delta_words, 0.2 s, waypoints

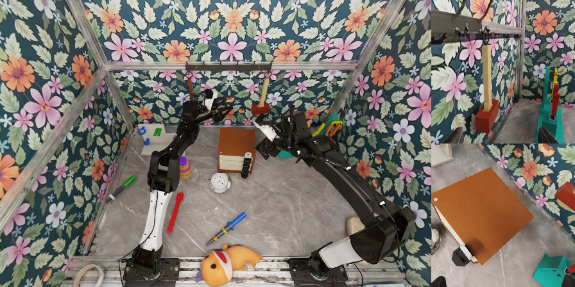R 185 593 512, -36 64 68, 70 -30 65, 91. L 48 600 729, 90 -16 40, 40 1 -91, 60. Camera 889, 0 77 64, 100 1 0

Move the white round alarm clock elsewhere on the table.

R left 25 down 38 near 22 tipnear 8 ccw 11 tipright 12 open 1 L tipaway 0 open 1
